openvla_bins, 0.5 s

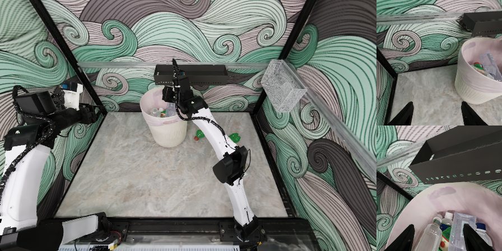R -93 -167 732, -45 -40 80, 86 6 51, 62. L -386 -75 595, 19 -43 88, 98 15 -14, 64. Camera 801, 0 -65 -76

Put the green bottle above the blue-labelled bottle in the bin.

180 133 135 108 152 141 255 128 128 128 128 128 128 176
